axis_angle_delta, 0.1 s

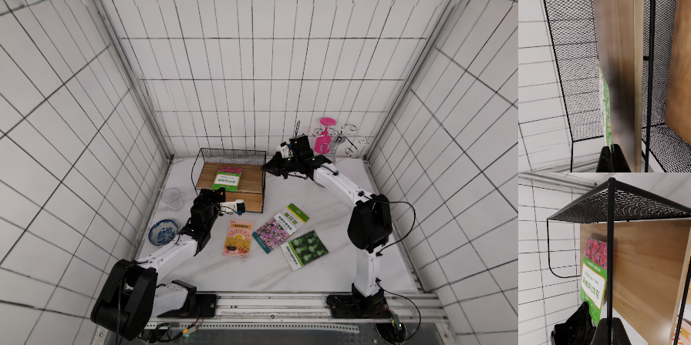R 452 29 244, 29 82 -49, -2 -51 -86, 5. L 373 199 197, 95 -20 -23, -22 7 -97, 1. Camera -124 47 889, 65 0 -76, 0 -100 0

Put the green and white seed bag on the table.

right gripper: 0.0
left position: -0.2 -0.1 1.1; rotation: -1.00 -0.04 0.00 0.8; gripper: 0.0
